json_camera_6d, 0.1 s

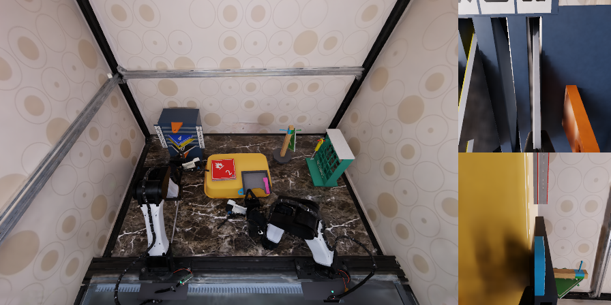R 94 187 886, -6 -73 68, -1 -68 -74, 3. L -254 3 1010, 2 -77 64, 0 64 77, 5. Camera 879, -1 -64 -77
{"right": {"position": [0.094, 0.187, 0.886], "rotation": [-0.998, 0.052, -0.038, -0.007, -0.677, -0.736], "gripper": 0.003}, "left": {"position": [-0.254, 0.003, 1.010], "rotation": [1.000, 0.015, -0.010, -0.002, 0.637, 0.771], "gripper": 0.005}}

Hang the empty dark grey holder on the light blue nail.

{"right": {"position": [0.094, 0.189, 0.888], "rotation": [-0.997, 0.065, -0.038, -0.016, -0.684, -0.729], "gripper": 0.000}, "left": {"position": [-0.254, 0.003, 1.010], "rotation": [1.000, 0.015, -0.010, -0.002, 0.637, 0.771], "gripper": 0.000}}
